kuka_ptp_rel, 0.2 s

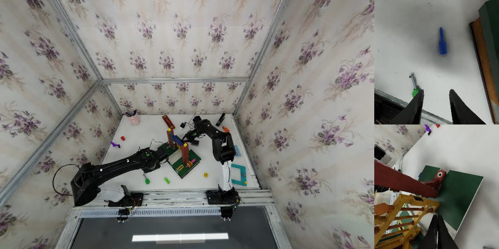R joints 17 122 94 -55 -53 -38, 363 -48 112, -16 79 -59, 81 -24 -54, 0. L joints -51 81 53 -61 -17 -73, 180 159 82, 25 17 -95, 38 -92 -7, 41. Camera -128 -71 883, 65 -1 -76, -2 -100 0

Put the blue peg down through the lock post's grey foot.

R: PTP_REL {A1 -0.01, A2 -0.19, A3 -0.34, A4 0.58, A5 0.00, A6 0.09}
L: PTP_REL {A1 0.05, A2 2.07, A3 -0.65, A4 1.63, A5 -0.89, A6 -1.63}
L: GRIP(41.4)
